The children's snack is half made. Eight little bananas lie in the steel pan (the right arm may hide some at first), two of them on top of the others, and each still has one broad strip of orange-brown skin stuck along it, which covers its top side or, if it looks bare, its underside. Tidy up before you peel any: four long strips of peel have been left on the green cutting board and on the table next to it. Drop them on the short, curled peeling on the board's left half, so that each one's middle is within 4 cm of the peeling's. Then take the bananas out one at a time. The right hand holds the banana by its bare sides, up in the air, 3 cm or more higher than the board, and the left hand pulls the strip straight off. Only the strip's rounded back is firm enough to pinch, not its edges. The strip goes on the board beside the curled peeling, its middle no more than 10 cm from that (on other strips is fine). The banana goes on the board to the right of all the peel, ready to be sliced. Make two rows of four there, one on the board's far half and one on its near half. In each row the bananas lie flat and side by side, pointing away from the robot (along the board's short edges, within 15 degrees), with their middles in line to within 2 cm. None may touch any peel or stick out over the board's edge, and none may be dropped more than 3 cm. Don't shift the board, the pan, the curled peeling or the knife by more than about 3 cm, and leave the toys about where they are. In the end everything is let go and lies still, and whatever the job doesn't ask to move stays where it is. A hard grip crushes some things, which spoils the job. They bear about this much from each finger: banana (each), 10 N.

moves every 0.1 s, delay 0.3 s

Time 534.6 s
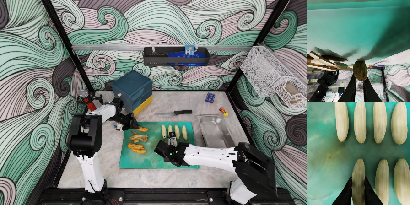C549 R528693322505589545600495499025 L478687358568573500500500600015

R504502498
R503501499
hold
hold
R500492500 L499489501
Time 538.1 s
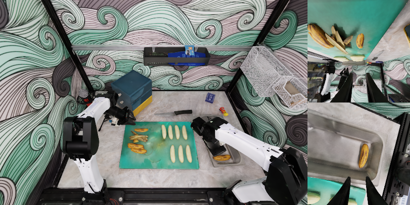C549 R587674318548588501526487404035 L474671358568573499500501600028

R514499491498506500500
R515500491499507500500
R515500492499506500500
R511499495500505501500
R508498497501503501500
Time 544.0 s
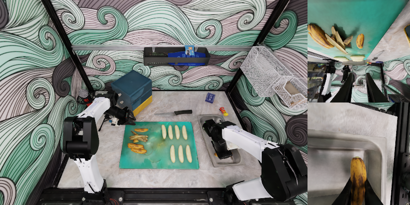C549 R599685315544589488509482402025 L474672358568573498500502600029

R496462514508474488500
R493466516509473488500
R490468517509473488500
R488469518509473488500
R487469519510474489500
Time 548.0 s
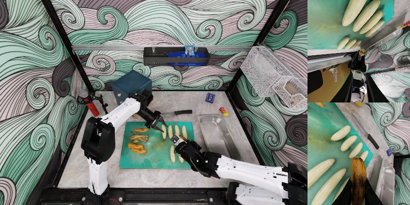C549 R546676330499562579563440549025 L519659339574560469561461569029

R479472511510495510500 L515497493502507495500
R480471512510496511500 L515497493501507495500
R482472511510497511500 L512496494501506496500
R484472511510499511500 L509496495500504496500
R486472511510500511500 L506497494500503497500
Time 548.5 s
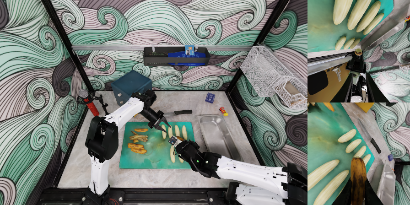C549 R543676330492562578557439555025 L523659339573559466564456563029

R486472511510500512500 L505496494499502497500
R487472512510501512500 L505497495499502497500
R487474511509501511500 L505497494499502497500
R490479509508501509500 L505497495499502497500
R492484507506501507500 L504498496
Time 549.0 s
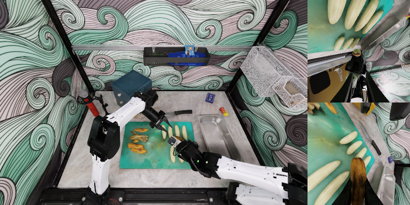C549 R542675330490561578556439555025 L524659339573559465565455561029

R495488506505501505500 L502499498
R497492504503501503500
R499496502
hold
hold
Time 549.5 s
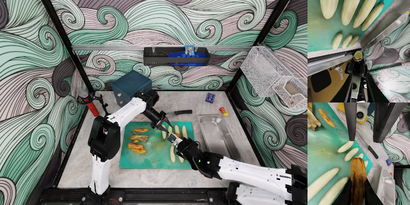C549 R539670332485554582562440551025 L525658338574556463565454560029

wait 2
L505505497
L511509494501500499500
L517513490
L519512490
L519506493503499498500
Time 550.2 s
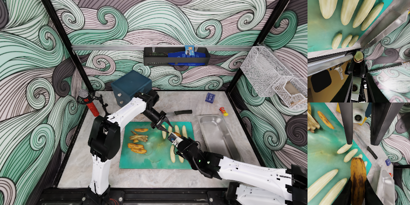C549 R539670333485554583562440550025 L526658337574556463565453560029

L515500498503499497500
L512498500503498497500
L510497499503498498500
L508497498
L505494499
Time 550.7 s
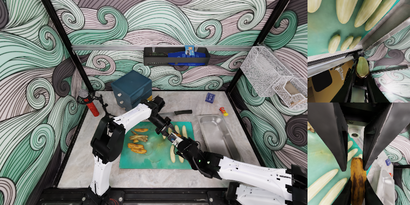C549 R539670333485554583562440550025 L532665333573556461566454559029

L503492501
L501492501
L500491501
L500492500
L500492500
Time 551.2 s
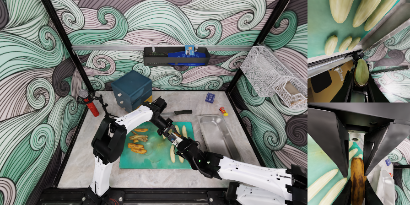C549 R539670333485554583562440550025 L534667332574555461566454559029

L500492500502499499495
L500492501502500499495
L500495501502500500495
L500498500501500500495
L500499501501500501495
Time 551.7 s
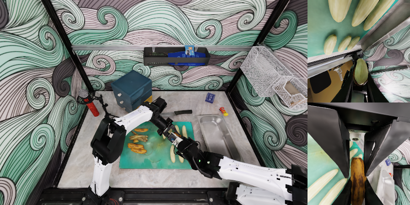C549 R539670333485554583562440550025 L535665332575555462565453560025

L500499501501500501495
L500500501501500500495
L500500501501500500495
hold
hold
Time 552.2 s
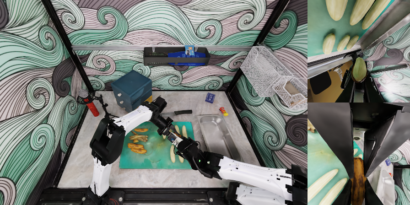C549 R539670333485554583562440550025 L535665332575555463565452559017

hold
L499499500500500501495
L499498499500500501509
L499495497
L498493496
L498493495
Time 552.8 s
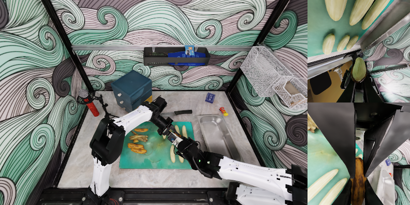C549 R539670333485554583562440550025 L535664332575555463565452559016

L498493495
R501502500 L499495495
R501502500 L499497496
R501502500 L500498497
R501502499 L500499498
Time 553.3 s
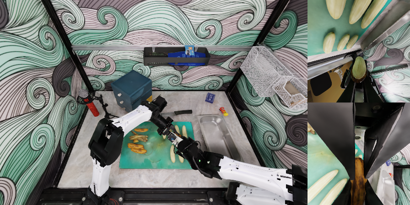C549 R538669333485554583563440550025 L534663332574556464565451558016

R501502499 L501499498
R501502499 L501499498
R501502499
R501502499
R501502500
R501502500
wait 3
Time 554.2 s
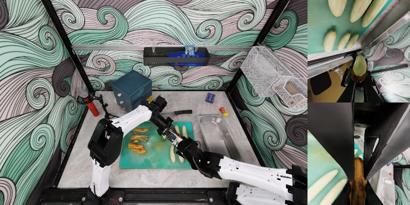C549 R539669333485554583563440550025 L534662331574556464565452559016

hold
hold
hold
hold
R504503497 L497499502
R507504494 L494498504
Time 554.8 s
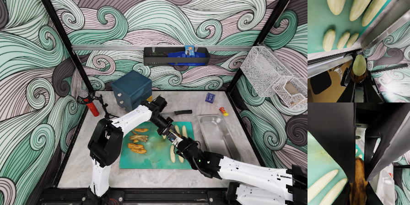C549 R539669333485554583562440550025 L534662331574556463565452559016

R514506489 L489495508
R518505487 L486492511
R520505485 L482489515
R520506484 L481488518
R516507484499502501500 L477492515500499500500
R513508485498504502500 L475496512499498501500
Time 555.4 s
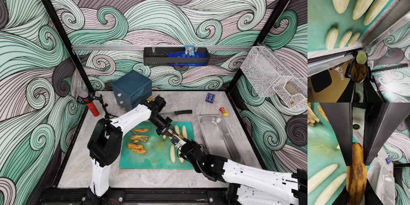C549 R544672329485554583562440551025 L531660332574556462565453559016

R502508489495509504500 L466504507495494504500
R493508492493513506500 L459507503493491506500
R491505496494513506500 L463507499494491506500
R485499500494515508500 L462507498494490507500
R484497501494517510500 L460509499494488508500
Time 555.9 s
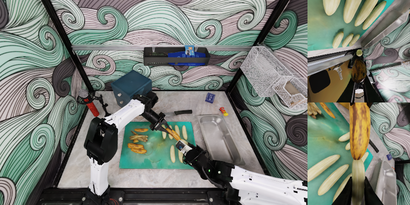C549 R547675324487557581564442551025 L523658336575556465563455563016

R483498500494517509500 L461512499494488509500
R483501499493517509500 L457514500493487510500
R484502498492518509500 L456514500492487511500
R486502498493517508500 L460514499492488510500
R485503497492518508500 L457515498491487511500
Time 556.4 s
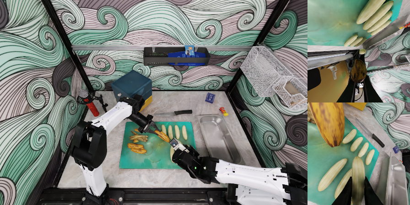C549 R540677323494564577575452546025 L508659334577557471556463575016

R484504496491518508500 L455516496490487512500
R485505495491516507500 L458515496491488511500
R484506494490516507500 L456515496490487511500
R484507492489517507500 L455517494489487512500
R486507493489515506500 L459516494490488511500
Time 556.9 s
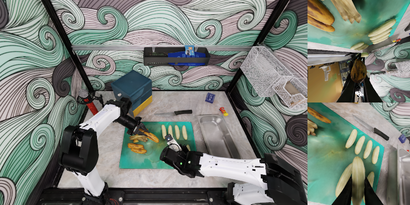C549 R532678324503570571587463533025 L493663334576561479545475586016

R484508492489516506500 L463524493489487512500
R484509491488517506500 L467532493488487512500
R486508492489515505500 L473531494489489511500
R488513491488516505500 L477537499491489510500
R491518490487518505500 L481542501492489510500
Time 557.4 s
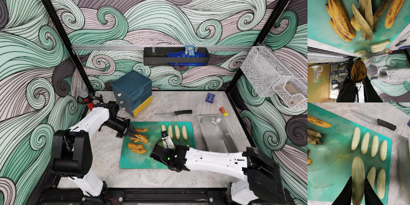C549 R523680323508579561595476518025 L478668332573567485530489595016

R494516492489514503500 L484536501493491508500
R497523493491512503500 L487530503495494507500
R500528493492511502500 L490526506497496505500
R501529495494508501500 L491523503496497505500
R503529496495506500500 L492519500495498504500
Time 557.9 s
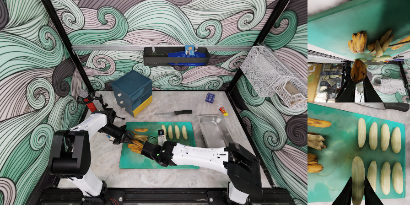C549 R517684322510585552599485506025 L474678330570570487520497598016

R504519498497504500500 L492514500496498504500
R504512498498503499500 L492513499496499504500
R504508499498503499500 L492513498495499504500
R506508498498502498500 L492512498495499504500
R506507498498502497500 L493510498495499503500
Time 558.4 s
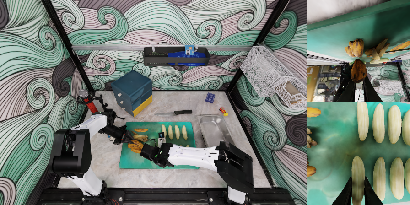C549 R517692321511588547599488500025 L473681332569571490519496598016

R507508498498502497500 L496506498497499502500
R507507498498502497514 L498502498498500501514
R506504498498501498509 L500500499499500500513
R504502498 L500500499499500500507
R504501498
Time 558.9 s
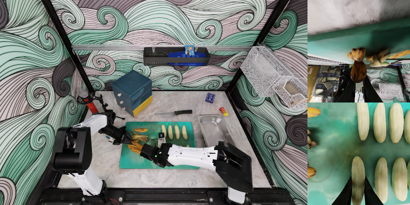C549 R516693321511588547599488499028 L471684332567573488518500598019

R503501498
R502500499
hold
R499491500 L498489500
R498483500 L496479500
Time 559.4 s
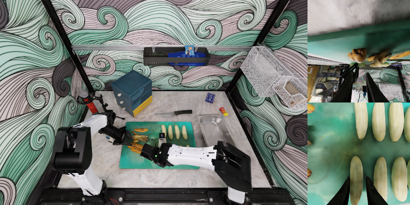C549 R517693321512588546599487498035 L471684331567573487518501598028

R497469500 L484468502
R494455502 L475459502
R502447500502500502500 L465457499503501499500
R513443497502500503500 L461458494502503499500
R524449495 L470467491501504499500
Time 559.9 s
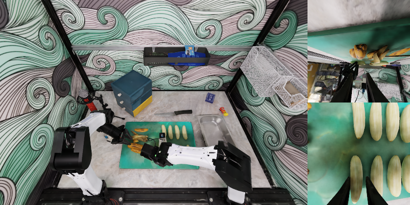C549 R518690320515589544599484498035 L467679333567573487515503599028

R527458495 L481476489500505499500
R526470495 L491485489499506499500
R524480495 L495490491499505499500
R517485496 L494492495501503500500
R513485497 L496494497
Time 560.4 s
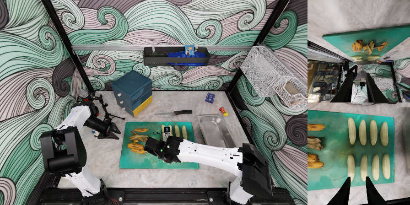C549 R524675319513588545599487497035 L455668333568573490514501599028

R510486498 L498495498
R509486498 L499496500
R508486498 L500496500
R508487498 L500496501
R507487499 L500496501
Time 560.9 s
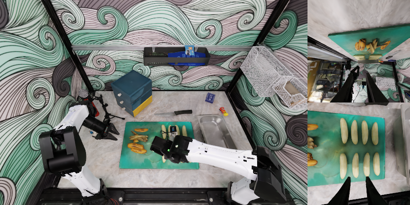C549 R530671318515588544599485497035 L454666331568572487516503599028

R507488499 L500496501
R504489500 L500497500
R502491500
R500492500
R500493500
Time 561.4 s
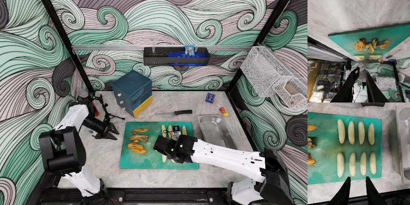C549 R533669317515588544599485497035 L454666332568572487517501599028

R499493500
R499493500
R499495500
R499498500
hold
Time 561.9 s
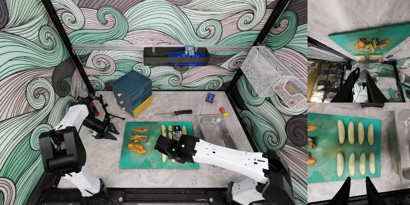C549 R534668317513588545599486497035 L454666331568572487517502599028

hold
hold
hold
hold
hold
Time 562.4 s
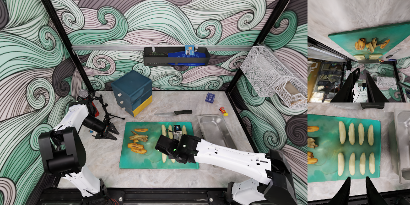C549 R534667317513588545599487498035 L454665331568573488517501599028

hold
hold
hold
hold
hold
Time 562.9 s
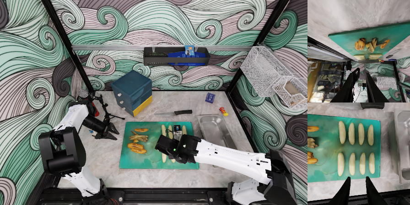C549 R534667317513588545599487498035 L454665331568573488517501599028

hold
hold
hold
hold
hold
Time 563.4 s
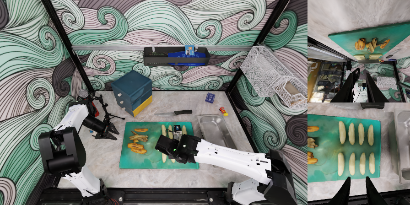C549 R534667317513588545599487498035 L454665331568573488517501599028

done
